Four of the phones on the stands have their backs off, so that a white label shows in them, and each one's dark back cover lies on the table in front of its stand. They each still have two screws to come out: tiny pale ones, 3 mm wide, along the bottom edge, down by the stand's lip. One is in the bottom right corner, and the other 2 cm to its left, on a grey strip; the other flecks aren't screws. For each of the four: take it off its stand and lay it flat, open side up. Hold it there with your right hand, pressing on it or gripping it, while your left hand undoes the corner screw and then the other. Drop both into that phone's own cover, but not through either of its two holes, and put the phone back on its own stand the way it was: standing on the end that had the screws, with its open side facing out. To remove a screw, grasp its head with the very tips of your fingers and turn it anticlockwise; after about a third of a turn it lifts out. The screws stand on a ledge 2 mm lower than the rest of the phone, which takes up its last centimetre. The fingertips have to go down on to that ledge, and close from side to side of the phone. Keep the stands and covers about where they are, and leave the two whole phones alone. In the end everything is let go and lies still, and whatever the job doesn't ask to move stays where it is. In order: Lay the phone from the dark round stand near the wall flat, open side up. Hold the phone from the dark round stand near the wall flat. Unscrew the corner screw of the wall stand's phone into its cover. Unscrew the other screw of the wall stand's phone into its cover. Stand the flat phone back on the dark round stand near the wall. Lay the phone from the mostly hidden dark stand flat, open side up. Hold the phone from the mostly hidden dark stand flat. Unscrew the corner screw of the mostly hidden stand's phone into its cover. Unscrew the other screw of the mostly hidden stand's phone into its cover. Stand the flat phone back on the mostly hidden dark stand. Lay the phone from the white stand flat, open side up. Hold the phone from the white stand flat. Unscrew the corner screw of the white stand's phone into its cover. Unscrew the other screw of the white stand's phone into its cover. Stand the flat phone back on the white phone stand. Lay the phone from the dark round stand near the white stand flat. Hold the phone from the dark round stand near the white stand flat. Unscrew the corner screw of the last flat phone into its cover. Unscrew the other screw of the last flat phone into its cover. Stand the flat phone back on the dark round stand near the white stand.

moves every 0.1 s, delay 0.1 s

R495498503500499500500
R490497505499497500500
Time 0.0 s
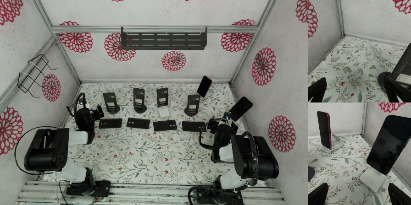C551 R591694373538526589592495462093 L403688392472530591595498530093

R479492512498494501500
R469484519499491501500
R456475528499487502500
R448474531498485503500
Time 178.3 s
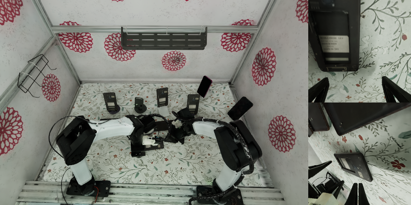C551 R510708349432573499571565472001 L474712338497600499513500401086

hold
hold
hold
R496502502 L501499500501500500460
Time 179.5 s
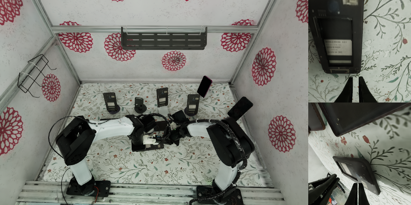C551 R504713349431572498569566471001 L476712339499600502513502401010

R502515497 L497512498
R501512498 L495512496
R501510497 L494512496499501503500
R501507497 L494512496499501503500
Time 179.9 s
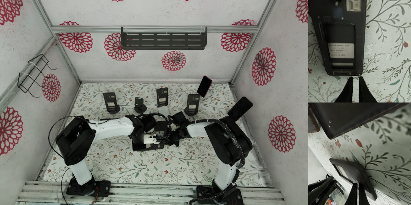C551 R504715349431572499569566470001 L477712340501600503513503401010

R502507497 L494511496499501503500
R502507496 L496507498
R502507496 L498504500
R502506496
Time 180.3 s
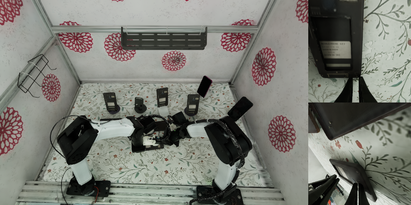C551 R503715349431572500569566471001 L475715339499600502512502401010

R503506496
R504506496499500497505
R504506495498500497505
R504506495498500497500
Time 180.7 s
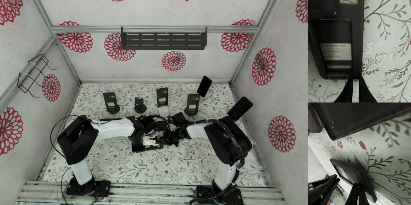C551 R503715349430571501569567473000 L475715340499600502512502401010

R504506495498500497500 L498501498499500501500
R504505495498500497500 L496502497498500502500
R504505495498500497500 L495503496498500503500
R504505495498500497500 L495504496498500503500
R504505495498500497500 L496503497498500503500
R504505495498500497500 L496503497498499502500
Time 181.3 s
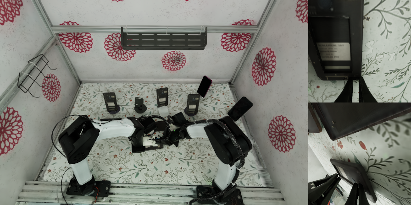C551 R503715349430572501569567473000 L474716339497600501512502401010

R504505495498500497500 L497502497
R504505495498500497500 L497501497
R504505495498500497500 L498501497
R504505495498500497500 L497501497
R504505495498500497500 L498501497
R504505495498500497500 L497500498
R504505495498500497500 L498500498
R504505495498500497500 L498500498
R504505495498500497500 L498501497
R504505495498500497500 L498501498
R504505495498500497500 L499500498
R504505495498500497500 L499500498
R504505495498500497500 L499500498
R504505495498500497500 L498501499
R504505495498500497500 L498501499
R504505495498500497500 L499499499499500501490
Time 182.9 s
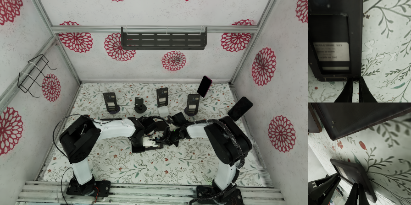C551 R503715349430572501569567473000 L474717339496600501512501401010

R504505495498500497500 L499498499499500501490
R504505495498500497500
R504505495498500497500
R504505495498500497500
R504505495498500497500
R505505495498500497500
R505505495498500497500
R505505496498501497500
R505505496498501497500
R505505496498501497500
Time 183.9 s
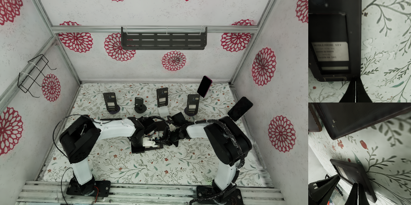C551 R503715349430572500569567473001 L474717338496600499512500401001

R505505496497501497500
R506505496497501497500
R506505496497501497500
R506505496497501497500 L500500500501486500500
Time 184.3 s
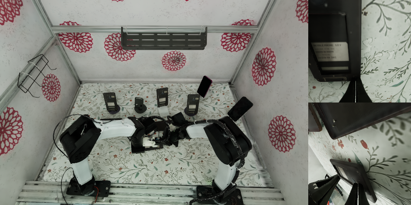C551 R502715349430572500569567473000 L474717338495600499512500401001

R506505496497501497500 L500501500501471500500
R506505496497501497500 L500501500501454500500
R506505496497501497500 L500501500500442500500
R505505496498501498500 L501501500500435500500
